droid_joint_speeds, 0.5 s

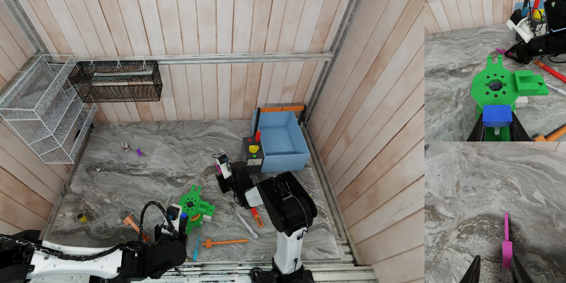R joints 21 107 39 34 -9 -5, 405 -121 35, 70 44 -56, 52 -86 -3, 36. L joints -82 77 34 -1 -55 -38, 175 21 144, 87 -31 -39, -34 -94 0, 26. Camera -115 -96 903, 63 1 -78, -2 -100 -3

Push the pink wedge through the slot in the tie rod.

[0.00, 0.00, 0.00, 0.00, 0.00, -0.02, 0.61, 0.00, 0.00, 0.00, 0.00, 0.00, 0.00, 1.00]
